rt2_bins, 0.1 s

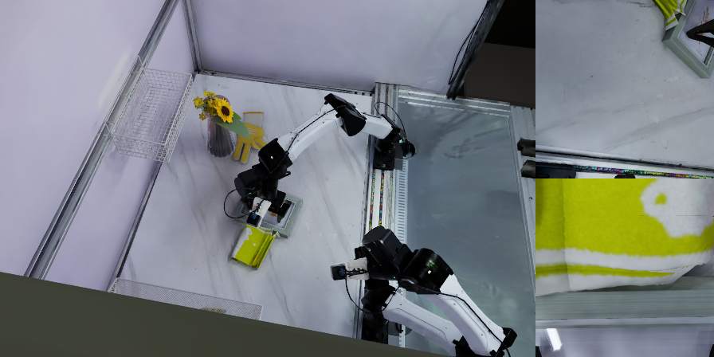R 366 52 28, 4 21 -98, 97 -23 -1, 93. L 98 247 190, 49 -29 -83, 28 -84 46, 0. Camera 232 718 1264, 10 -54 -84, -98 -18 0

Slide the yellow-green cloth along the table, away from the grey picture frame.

0 129 130 127 128 128 128 1 128 128 128 128 128 128 255
